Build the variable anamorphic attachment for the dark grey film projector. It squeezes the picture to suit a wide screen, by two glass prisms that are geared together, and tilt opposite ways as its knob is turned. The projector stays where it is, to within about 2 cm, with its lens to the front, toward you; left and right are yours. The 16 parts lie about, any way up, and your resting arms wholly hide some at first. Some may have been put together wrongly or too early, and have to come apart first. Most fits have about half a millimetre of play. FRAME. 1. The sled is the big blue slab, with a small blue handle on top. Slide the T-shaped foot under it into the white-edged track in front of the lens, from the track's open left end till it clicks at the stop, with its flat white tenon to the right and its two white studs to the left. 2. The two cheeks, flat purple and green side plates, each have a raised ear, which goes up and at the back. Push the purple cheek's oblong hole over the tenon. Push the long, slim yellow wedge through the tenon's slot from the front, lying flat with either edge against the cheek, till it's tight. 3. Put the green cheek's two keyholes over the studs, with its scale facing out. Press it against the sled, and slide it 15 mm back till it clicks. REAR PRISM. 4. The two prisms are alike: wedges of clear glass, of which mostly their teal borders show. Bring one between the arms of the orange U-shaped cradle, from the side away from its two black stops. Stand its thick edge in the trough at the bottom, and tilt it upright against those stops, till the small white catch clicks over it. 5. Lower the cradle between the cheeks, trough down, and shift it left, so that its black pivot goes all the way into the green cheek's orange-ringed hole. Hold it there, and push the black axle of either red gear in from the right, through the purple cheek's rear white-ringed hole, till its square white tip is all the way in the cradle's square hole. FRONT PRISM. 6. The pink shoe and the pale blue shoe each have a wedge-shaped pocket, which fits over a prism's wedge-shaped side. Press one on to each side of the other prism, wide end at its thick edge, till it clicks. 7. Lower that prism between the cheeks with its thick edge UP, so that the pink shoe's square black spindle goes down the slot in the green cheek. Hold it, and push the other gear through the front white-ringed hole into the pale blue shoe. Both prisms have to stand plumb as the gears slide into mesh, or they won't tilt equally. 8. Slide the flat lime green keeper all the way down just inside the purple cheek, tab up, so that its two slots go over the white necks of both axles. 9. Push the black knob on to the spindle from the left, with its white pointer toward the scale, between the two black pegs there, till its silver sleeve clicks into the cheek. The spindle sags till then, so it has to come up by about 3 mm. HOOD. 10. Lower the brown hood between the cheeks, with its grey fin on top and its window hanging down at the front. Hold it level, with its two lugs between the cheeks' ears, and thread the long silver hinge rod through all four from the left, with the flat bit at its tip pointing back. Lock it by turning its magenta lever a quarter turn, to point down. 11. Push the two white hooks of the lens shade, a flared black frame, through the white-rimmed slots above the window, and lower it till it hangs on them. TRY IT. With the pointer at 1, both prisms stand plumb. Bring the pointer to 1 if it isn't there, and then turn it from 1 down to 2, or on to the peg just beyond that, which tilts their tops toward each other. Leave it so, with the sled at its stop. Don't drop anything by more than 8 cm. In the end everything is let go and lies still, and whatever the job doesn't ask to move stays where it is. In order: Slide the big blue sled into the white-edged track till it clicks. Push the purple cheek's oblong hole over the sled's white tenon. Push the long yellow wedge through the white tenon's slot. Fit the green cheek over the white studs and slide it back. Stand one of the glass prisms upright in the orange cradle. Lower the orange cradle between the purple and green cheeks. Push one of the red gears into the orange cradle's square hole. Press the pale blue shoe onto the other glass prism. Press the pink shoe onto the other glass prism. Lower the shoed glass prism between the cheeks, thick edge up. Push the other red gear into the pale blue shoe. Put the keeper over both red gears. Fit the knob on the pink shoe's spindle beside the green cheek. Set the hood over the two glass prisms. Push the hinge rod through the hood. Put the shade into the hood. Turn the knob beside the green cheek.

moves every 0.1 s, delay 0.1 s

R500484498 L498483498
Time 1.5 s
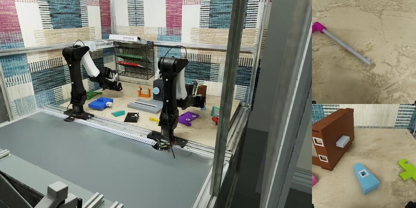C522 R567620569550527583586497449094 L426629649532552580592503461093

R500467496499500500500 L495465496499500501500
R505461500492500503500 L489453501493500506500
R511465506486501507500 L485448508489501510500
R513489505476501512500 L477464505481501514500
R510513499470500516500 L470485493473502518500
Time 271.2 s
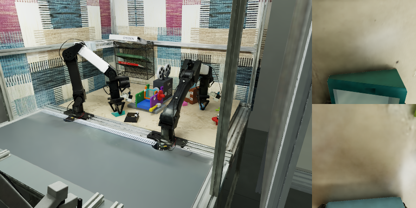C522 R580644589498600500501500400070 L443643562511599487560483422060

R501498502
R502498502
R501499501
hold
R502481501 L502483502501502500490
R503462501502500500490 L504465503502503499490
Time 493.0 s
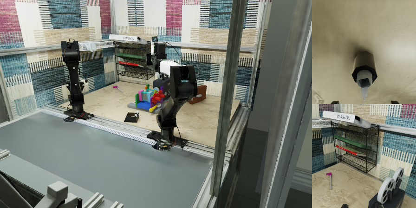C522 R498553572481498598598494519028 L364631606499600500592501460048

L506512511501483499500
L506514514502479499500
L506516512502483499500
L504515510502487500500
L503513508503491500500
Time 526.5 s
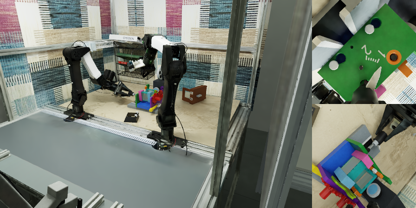C522 R482582563471584545464447576020 L461622595594529482534428561025

hold
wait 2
L502500499498501499490
L504500497497501498490
L505500496497501498490
L506498494498501497490
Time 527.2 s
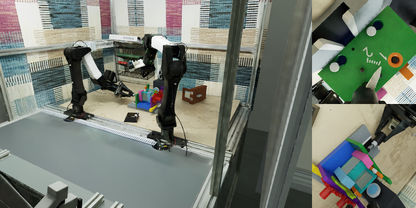C522 R482582563471584545464447576020 L462623595594529482534429562025

L506497494
L505499495
L503499497
hold
hold
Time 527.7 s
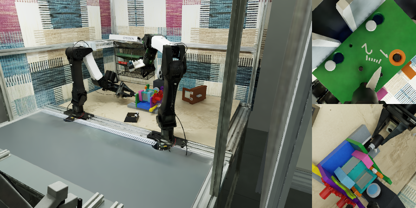C522 R482582563471584545464447576020 L464622594594526480533429563025

hold
L499501499
hold
hold
hold
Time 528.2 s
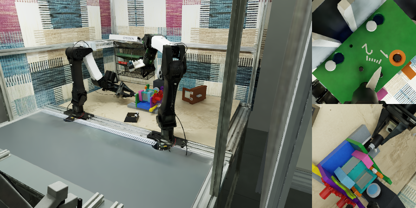C522 R482582563471584545464447576020 L464622593594526481533430563025

L501500499
L502500499
L503500498
L503500499
L503501499
L503501499
L503501499
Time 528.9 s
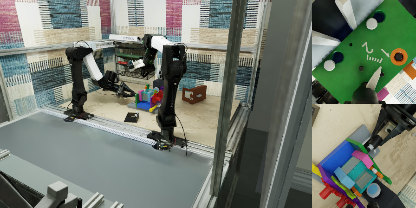C522 R482582563471584545464447576020 L465622593594526480533429563025

L503501499
L503501498
L504500498
L503500498
hold
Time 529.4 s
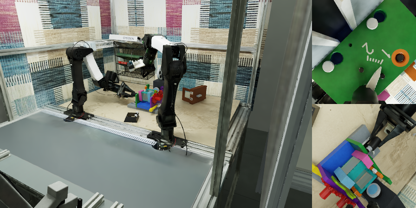C522 R482582563471584545464447576020 L467622592595527481532429563025

hold
hold
hold
hold
L501499499500501501490
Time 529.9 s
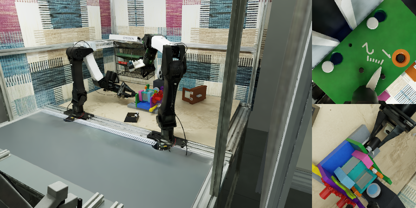C522 R482582563471584545464447576020 L467622592595527481532429563025

L502498499
L503497499500500502490
L503497499
L503496499500500503490
L502496500
L502497500
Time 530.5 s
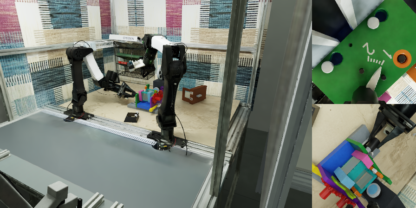C522 R482582563471584545464447576020 L468622591594528481533430563025

L501497500
L501497500
L501497500
L501497500
L500497501
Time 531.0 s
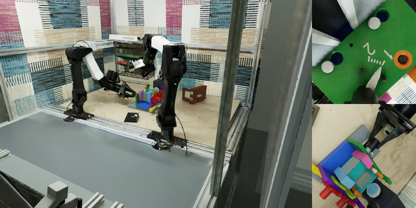C522 R482582563471584545464447576020 L468622591594529481534431564025

L500497501
L500497501
L500497500
L500498501
L501498501
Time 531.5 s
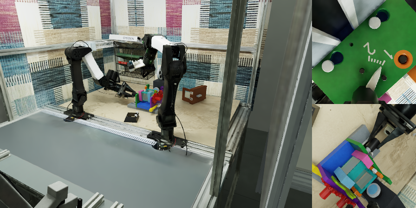C522 R482582563471584545464447576020 L468622591593530481535431563025

L501498501
L501498501
L501498501
L501498500
L501498500
L501498500
L501498500
L502497500
L502497500
L502497500
L502497500
L501497501
L501498501
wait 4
L501499500
L502500499
L503500498
L503500498
L503501499
L504501498
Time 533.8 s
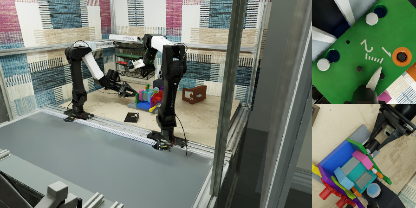C522 R482582563471584545464447576020 L469621591594529480535430563025

L504501498501500500490
L504500498
L503500498
L503500498
L502500498
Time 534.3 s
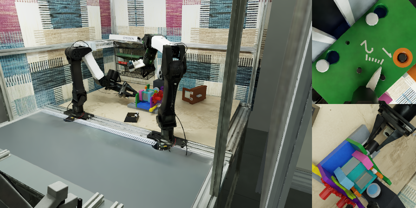C522 R482582563471584545464447576020 L470621590594530481535430563025

L502500499
L502500499
L502500499
L502500499
hold
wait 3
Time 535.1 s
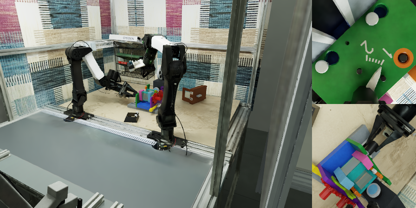C522 R482582563471584545464447576020 L470621590594530481535430563025

hold
L501499498
L503499497500501499490
L503498496
L503498495500502499490
L502498496
L501498497
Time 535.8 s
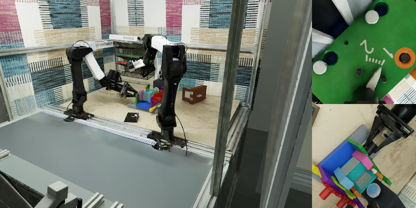C522 R482582563471584545464447576020 L471621590594529481535430562025

L501498497
L501498497
L500498497
L500498497
L500498497
L500498497
L500498497
L500498498
L500499498
L500499498
L500499498
L500499498
L500499498
L500499498
L499500500
L498500502500499501490
L498500502500499501516
L499500502500499501516
L498501502500499501512
L495509508500495504500
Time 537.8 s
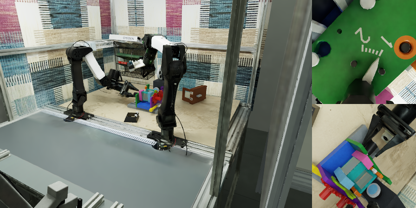C522 R482582563471584545464447576020 L473618587593526475535428560040

L494514511499492506500
L494516513499491507500
L494516512499491507500
L494515510499492506500
L494513508499494506500
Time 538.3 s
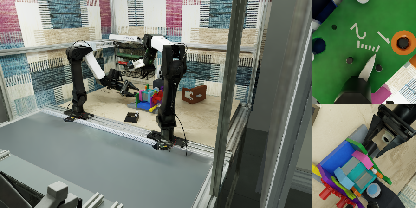C522 R482582563471584545464447576020 L473618587594526476535428559040

L495510506499496504500
L498505503500498502500
L499502501
hold
hold
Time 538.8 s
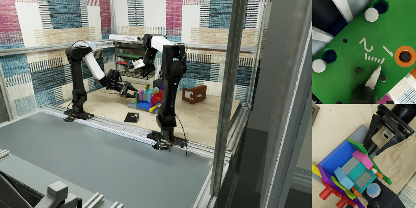C522 R482582563471584545464447576020 L471621589593530480535430562040

hold
hold
R513497506496503502500 L490498504500499500500
R525494513493506504500 L481496509501499501500
R533491517491507506500 L474494511501499501500
R532491516490506508500 L474496517504498503500
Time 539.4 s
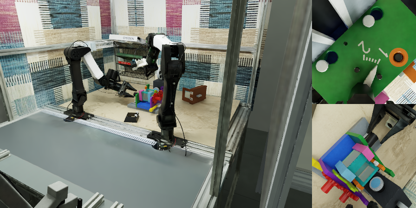C522 R489581566473585545470448580020 L468620592594530484534429562040

R530493511489504509500 L474503521504497506500
R528493508489504510500 L476507525505495509500
R527496508489504512500 L481504531506495510500
R525500509490504513500 L485499536508495510500
R523502510490504513500 L487498538508494510500
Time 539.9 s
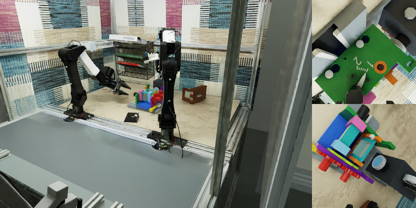C522 R505577574470586541487454588020 L457620604592538495534427560040

R521505512491504513540 L491499539508494512500
R522506514492505514540 L494501540506494513500
R522508514492506514523 L497502541505494514500
R523510515492506515500 L498502543505494514500
R524512517493506515500 L500502544504494515500
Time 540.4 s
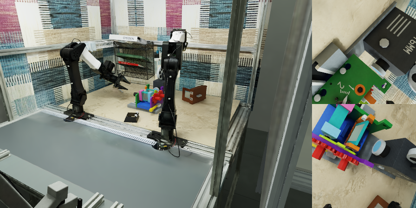C522 R518580582463585537504461592061 L455617621587549508538425554040

R523513516494506515500 L501501543504494514500
R525514514494507515500 L500500544504494515500
R526513513495508516500 L498501544504494515500
R526513513495508516500 L497501544504494516500
R527514512496508516500 L494502543504495517500
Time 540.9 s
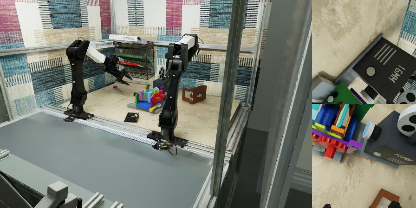C522 R533585589456582538521468593061 L456614638577561518545427551040

R528516511496508516500 L493502542504495517500
R527516509496508516500 L491503540504495517500
R528517509497509516500 L489504538503495518500
R528518509497509517500 L487504537502495519500
R527518509497509517500 L486504535502496519500
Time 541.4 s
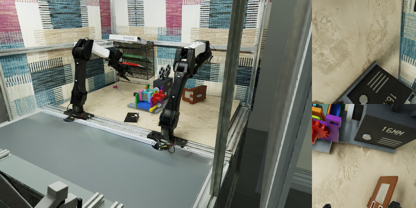C522 R548592594451576542537475589061 L454611655564571528555432548040

R528520511498509517500 L482505533502496519500
R526522511498510517500 L479506530501497520500
R524523510498510517500 L478507528500497520500
R524524512499510516500 L475506526500498520500
R526525514501510515500 L472507522499498521500
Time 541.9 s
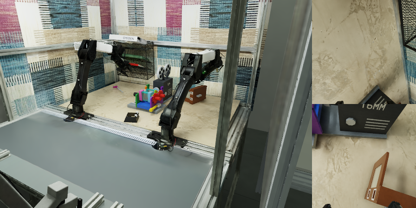C522 R562601598446569547552483584061 L449608670548580535565440547040

R526526515502510515500 L471508520498498521500
R526528515502510515500 L469508517497499521500
R526530516502510515500 L467509514496499521500
R525530515502509514500 L466509511496500521500
R524531513502509514500 L465509508495500521500
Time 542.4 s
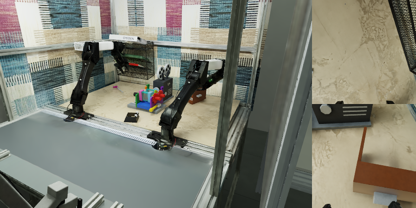C522 R574613602444562555564490576061 L440605679530587538576454546040

R522529511502509514500 L466510505495500521500
R519526509502508513500 L469511502494501519500
R516521509503507512500 L472512500494501517500
R509513507503504509500 L480513498494500513500
R503506505502503507500 L480512497495500512500
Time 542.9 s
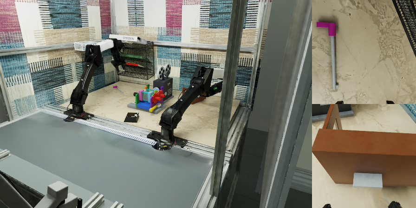C522 R583624605444555562572497569061 L430604683514592537583469546040

R499502504501501506500 L481511497495500512500
R498501503501501505500 L481509499496500511500
R497501502501500506500 L482509501496500510500
R496503501500500506500 L483511499495500510500
R497504501499500505500 L484511499496500509500
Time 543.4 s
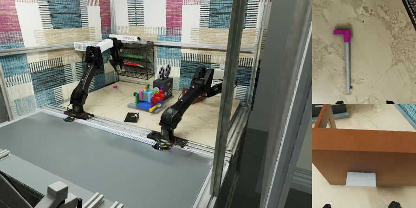C522 R584624606444553564573496568061 L425604683506593535586477545040

R497504499498500504500 L484512498495500509500
R497502499499500503500 L484511498495500509500
R498500499 L488510499496499508500
L491512498496499507500
L493512496496499505500
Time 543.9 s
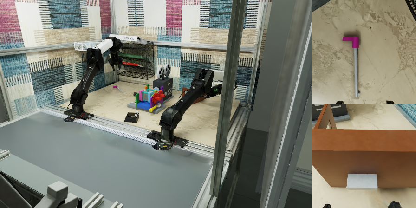C522 R583625606442551563573499568061 L422603684501594534588483545040

L495511497496499504500
L496511498497499504500
L496508499498499503500
L497509499498499503500
L498508499498500502500
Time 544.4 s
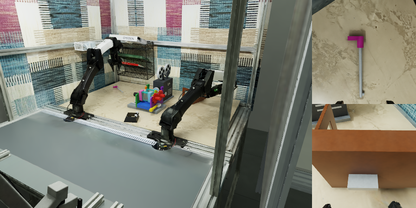C522 R583625606442551563573500568061 L420605683498595533588486546040

L499505500
L500505500
L500504500
L501503500
hold
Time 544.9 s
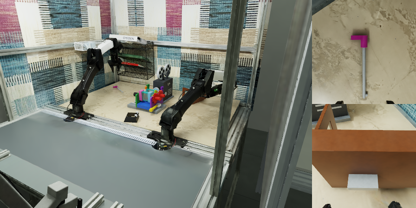C522 R583625606442551563573500568061 L420606683497595531588488546040

hold
L501498501
L501498502
L501498501
L501498501
L501498501
L501498501
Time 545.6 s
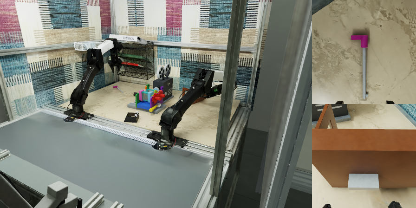C522 R583625606441551563573500568061 L420607683497595531588488546040

hold
hold
hold
hold
hold
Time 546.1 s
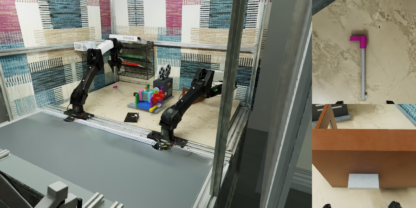C522 R583625606441551563573500568061 L420606683497595532588488546040

hold
L500502498
L500501498
L500501498
hold
hold
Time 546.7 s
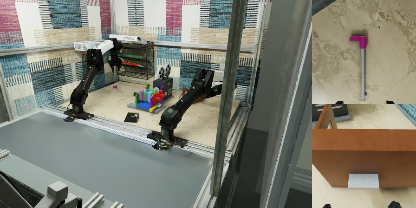C522 R583625606441551563573500568061 L420606683497595532588488546040

hold
R493505509 L500514506
R485511517 L500528513
R482512521 L501533517
R484500522502500497500 L501533522503500499500
R491487521505500494500 L500535525505499498500
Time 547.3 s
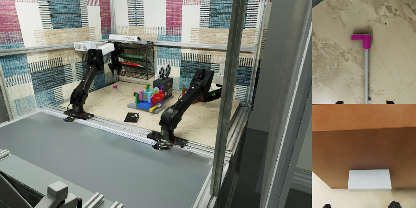C522 R578635608439551561573507568061 L420615684495596527588491546040

R498481516505501494500 L498536524504499498500
R502480511504501494500 L497538524504499498500
R503483507503501495500 L498534524505499498500
R503484504502501496500 L498532520505500498500
R502484504502501496500 L499525517504500498500
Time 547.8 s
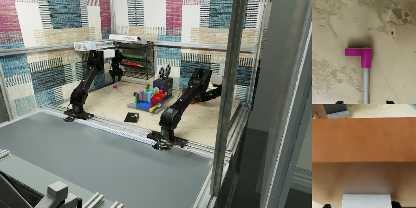C522 R576634612440550562573503568061 L419630689495596527588491547040

R502485503502501497500 L498521515504500498500
R501485503502501497500 L499516515504499498500
R501485503502500497500 L498516513504499498500
R501490502 L498515511503499498500
R500496501 L498514509
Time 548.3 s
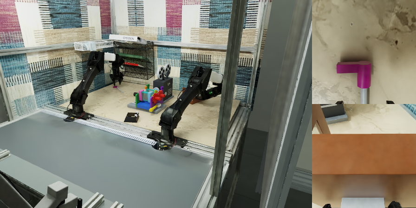C522 R577631613442550564574500567061 L419638691496596529588490546040

L498512509
L498512509
L497513508
L497513508
R499502500499500500462 L497510506
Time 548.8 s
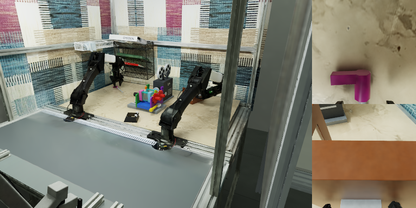C522 R577630613442551564574499567061 L419641693496595530588489546040

R499503500499500500462 L497507505
R500503500499500500480 L498503505
R500503500500500500487 L498503505
R500502500500500500487 L498502504
R500503500500500501487 L498502504
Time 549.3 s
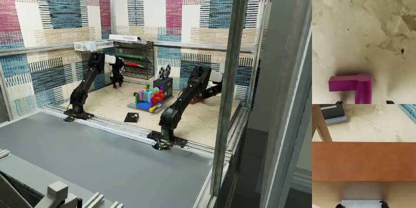C522 R577630613442551564574499567038 L419643693496595530588489546040

R500502500 L498502504
R500502500 L498502502
R500502500 L499502501
R500502500
R500502500 L501501500500501500465
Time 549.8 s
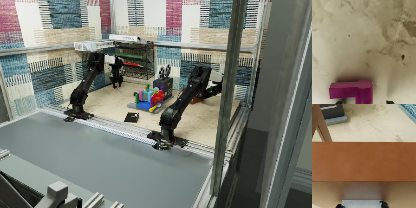C522 R577630613442551564574499567038 L418643695497595531587488547040

R500502500 L501500499500501500465
R500502500 L500500499500500501484
R500502500 L500500499500500501491
R500502500 L500500499500500501491
R500502500 L500500499500500501491
R500502500
R500502500
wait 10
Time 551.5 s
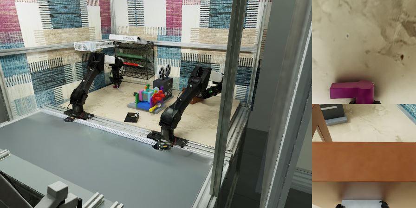C522 R577630613442551564574499567038 L418643695497595531588487546015

R498484499499500498490 L502485498499498500490
R496467499498499497490 L506469496
R489462496494497490490 L516466488498490499490
R482462494491495484490 L526468482497484497490
R474474488487493480490 L533482471495479496490
R473472484487492477490 L534493466494476496490
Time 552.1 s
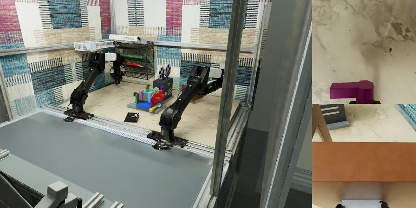C522 R575625613444557560572499569038 L422634693493595531584489554015

R479465482489491474490 L529500464494473496490
R484462479490491472490 L526499467496471497490
R487466475490492472490 L524497469497470497490
R489469474490491472490 L523497469498470498490
R489469471490491473490 L523497469500470499490
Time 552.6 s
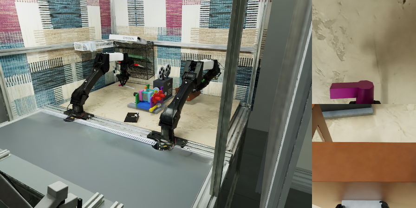C522 R565619609455578543561492578038 L434635681486596524565491576015

R490470470489490473490 L522497468501470499490
R492471467489490473490 L521499467502470500490
R493470465489490473490 L520502467502470500490
R494470462488490473490 L512510475501477500490
R496468462488489473490 L504517483500484500490
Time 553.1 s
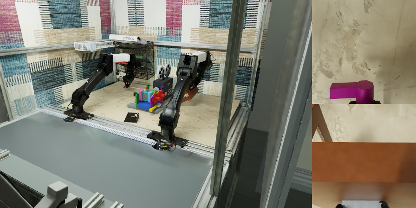C522 R560614602473592528547487587038 L444635670478595522538487591015

R496470461488489474490 L498515491499490500490
R497473460487489474490 L499502500501494498490
R497477458486489475490 L503491505503496496490
R497478458485488475490 L503490503502497496490
R497482458485488476490 L502491502501498497490
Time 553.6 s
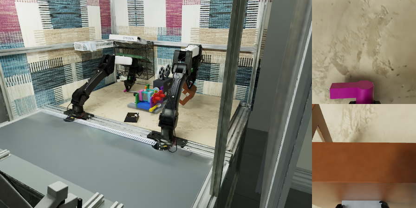C522 R556609592495599512531490595038 L445641666474595519531489595015

R497485458484487476490 L501491501500498497490
R497489458483487477490 L501491501500498497490
R498492459483487478490 L501491500
R498496459483487479490 L500494499
R498498459483486479490 L500496498
